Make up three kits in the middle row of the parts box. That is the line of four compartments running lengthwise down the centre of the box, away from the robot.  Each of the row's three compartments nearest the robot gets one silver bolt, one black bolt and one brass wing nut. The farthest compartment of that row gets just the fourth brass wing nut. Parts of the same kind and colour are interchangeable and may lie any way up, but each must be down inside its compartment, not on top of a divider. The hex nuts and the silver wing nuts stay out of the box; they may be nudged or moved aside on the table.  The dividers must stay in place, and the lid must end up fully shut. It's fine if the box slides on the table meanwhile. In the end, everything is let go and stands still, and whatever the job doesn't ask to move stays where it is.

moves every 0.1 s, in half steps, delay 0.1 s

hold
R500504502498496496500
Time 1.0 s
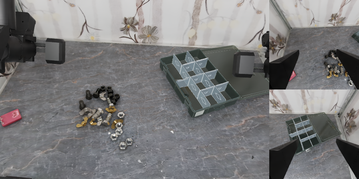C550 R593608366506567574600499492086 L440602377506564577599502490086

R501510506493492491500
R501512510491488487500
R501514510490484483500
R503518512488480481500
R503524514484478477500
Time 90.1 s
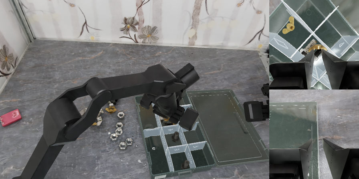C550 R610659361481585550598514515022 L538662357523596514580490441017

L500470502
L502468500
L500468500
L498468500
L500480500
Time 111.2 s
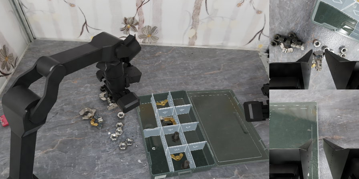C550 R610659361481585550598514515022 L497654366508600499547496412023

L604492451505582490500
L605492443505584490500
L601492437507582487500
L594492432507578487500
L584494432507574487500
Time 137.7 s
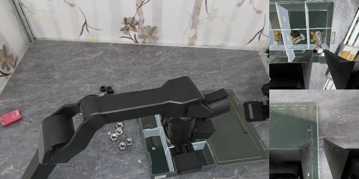C550 R610659361481585550598514515022 L536648321506600501516500401022

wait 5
L502510502
L502522502
L502528500
L502526500
L500518502
L500514500
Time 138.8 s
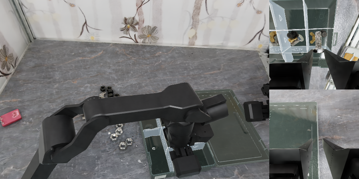C550 R610659361481585550598514515022 L537654321507600501516500401022

L500516500
L500518500
L500516502
L500518500
L500516500
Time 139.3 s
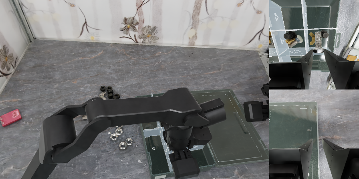C550 R610659361481585550598514515022 L537658321507600501516500401022

L500510500
L500508500
L500508498
L498506500500500500514
L498502500500500500505
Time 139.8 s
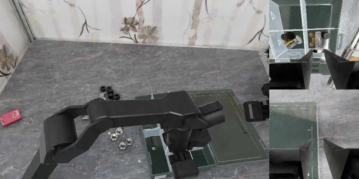C550 R610659361481585550598514515022 L537660321507600501516500401023

hold
L500500500500500500493
L500500502500500500507
hold
hold
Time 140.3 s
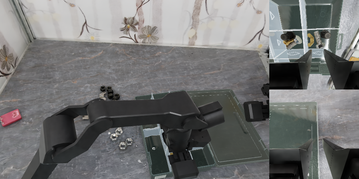C550 R610659361481585550598514515022 L537660321507600501516500401026

hold
hold
L500492500
L500486500
L500478500
L500472500
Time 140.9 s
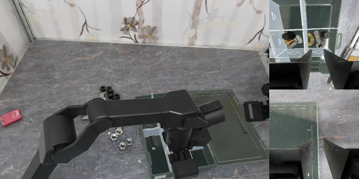C550 R610659361481585550598514515022 L537658321506600501516500401026

L500476500
L500486502
hold
hold
hold
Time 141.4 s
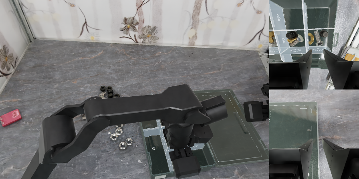C550 R610659361481585550598514515022 L537654321507600501516500401026

L497496508502498498500
L487484531503490494500
L474466567505478488500
L454452596507468483500
L432438618510460479500
L407426633514452475500
